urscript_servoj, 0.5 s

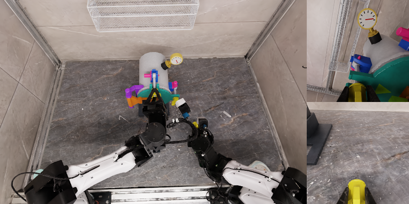R joints 45 77 13 31 40 22, 288 -176 74, 91 -1 -43, 0 -100 1, 21. L joints -58 93 55 42 -57 76, 345 10 292, 100 -3 2, 1 -29 -96, 21. Camera 33 30 838, 45 -2 -89, -4 -100 0
servoj([0.7817, 1.3443, 0.2312, 0.5423, 0.6915, 0.3838]) # right
rq_move(197) # right
servoj([-1.0089, 1.6214, 0.9530, 0.7316, -0.9975, 1.3349]) # left
rq_move(197) # left

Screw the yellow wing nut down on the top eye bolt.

rq_move(227) # right
servoj([-1.0015, 1.6268, 0.9692, 0.7069, -1.0094, 2.0367]) # left
rq_move(230) # left
